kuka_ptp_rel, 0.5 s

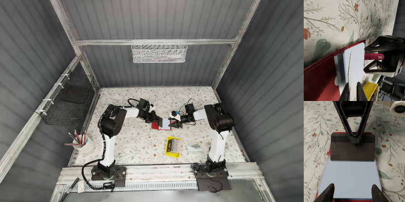R joints 9 117 52 1 -58 -60, 340 -100 25, 8 88 -47, 100 -10 0, 52. L joints -27 120 71 -10 46 -36, 350 -9 46, -2 -80 -60, -7 -60 80, 11. Camera -148 42 876, 64 -1 -77, -2 -100 -1

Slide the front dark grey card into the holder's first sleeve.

R: GRIP(52.1)
L: PTP_REL {A1 -0.56, A2 1.02, A3 2.83, A4 -4.50, A5 -2.04, A6 1.73}
L: GRIP(11.1)
